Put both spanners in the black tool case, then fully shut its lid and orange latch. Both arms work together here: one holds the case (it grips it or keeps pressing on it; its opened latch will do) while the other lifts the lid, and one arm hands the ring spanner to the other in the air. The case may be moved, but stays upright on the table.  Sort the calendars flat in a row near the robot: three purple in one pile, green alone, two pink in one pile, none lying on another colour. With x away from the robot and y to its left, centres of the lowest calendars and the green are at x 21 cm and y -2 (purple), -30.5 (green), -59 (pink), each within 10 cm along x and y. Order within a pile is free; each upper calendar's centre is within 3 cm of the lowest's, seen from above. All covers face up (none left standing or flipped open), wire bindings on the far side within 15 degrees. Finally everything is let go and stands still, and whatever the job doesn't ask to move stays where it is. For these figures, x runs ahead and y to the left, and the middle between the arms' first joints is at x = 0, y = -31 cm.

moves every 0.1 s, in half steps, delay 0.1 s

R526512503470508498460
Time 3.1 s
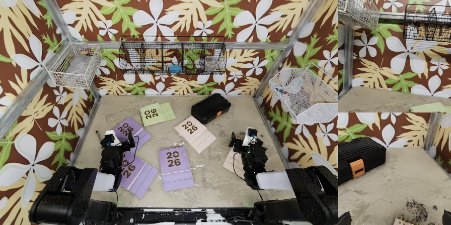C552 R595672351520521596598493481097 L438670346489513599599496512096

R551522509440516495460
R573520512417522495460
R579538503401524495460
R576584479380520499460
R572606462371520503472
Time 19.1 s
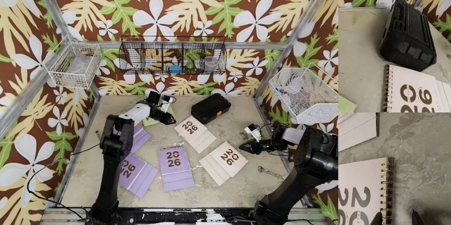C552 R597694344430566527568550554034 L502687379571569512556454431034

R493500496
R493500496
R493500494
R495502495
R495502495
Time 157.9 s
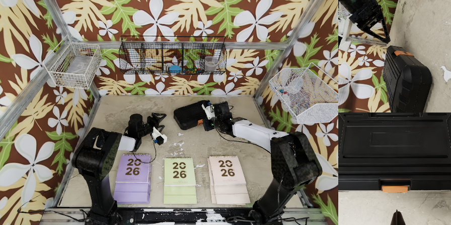C552 R550676376474576560592500540016 L489672374574526562484596478077

R512504464479498491540
R508502473487498495519
R501492488495498497511
R499486496
R498482500
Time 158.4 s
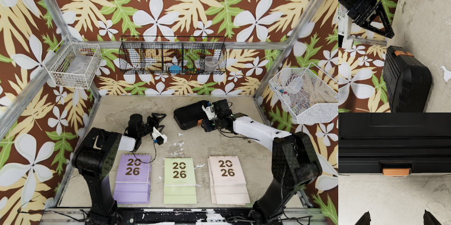C552 R551679372477583552592501540058 L489672374574526562484596478077

R496482501
R498484502
R498486502
R498490500
R498494500
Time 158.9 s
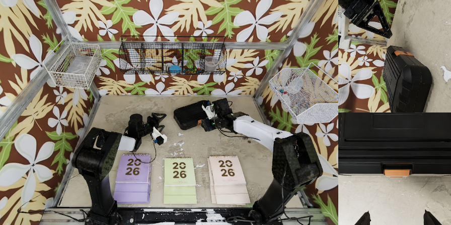C552 R551677372477582552591500541058 L489672374574526562484596478077

hold
hold
hold
hold
hold
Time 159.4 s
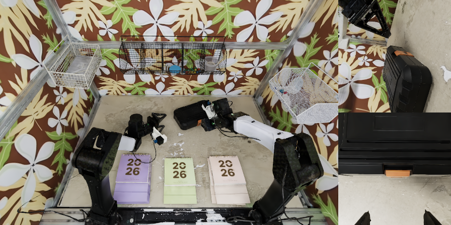C552 R551677372476582552591500541058 L489672374574526562484596478077

hold
hold
hold
hold
hold
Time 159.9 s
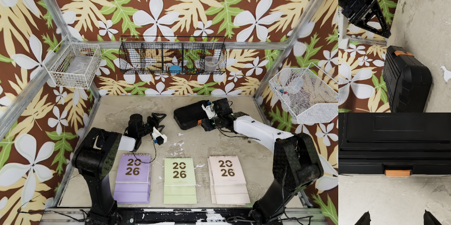C552 R551677372476582552591500541058 L489672374574526562484596478077

hold
hold
hold
hold
hold
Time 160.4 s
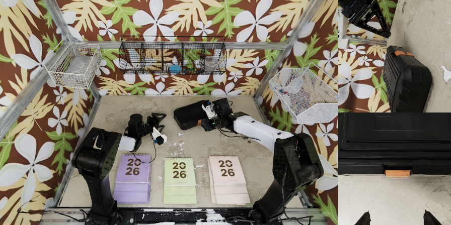C552 R551677372476582552591500541058 L489672374574526562484596478077

done
